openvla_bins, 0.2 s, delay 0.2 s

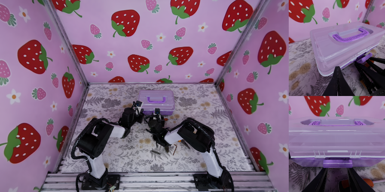R 83 129 967, 3 -59 81, 100 2 -2, 45. L -15 99 946, 49 -39 78, 85 40 -34, 0. Camera 880, -1 -64 -77

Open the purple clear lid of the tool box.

128 128 128 128 128 129 88 127 117 123 115 123 133 0
